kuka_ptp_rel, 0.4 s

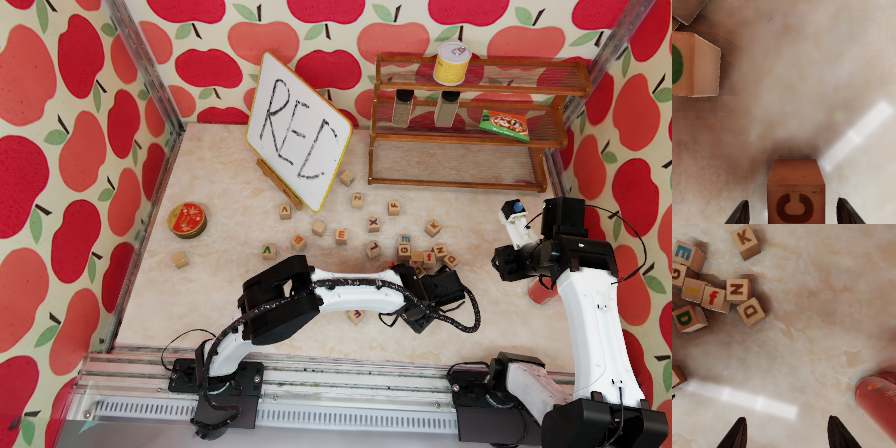R joints -7 59 56 -64 -10 -21, 230 -302 180, 40 12 -91, 27 -96 0, 48. L joints -73 123 90 -42 -9 -25, 166 -127 34, 23 -18 -96, -72 -70 -4, 47. Camera -149 27 955, 50 3 -86, 5 -100 -1

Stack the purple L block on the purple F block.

R: GRIP(47.8)
L: PTP_REL {A1 6.92, A2 -3.76, A3 -0.91, A4 0.13, A5 4.00, A6 13.13}
L: GRIP(47.8)
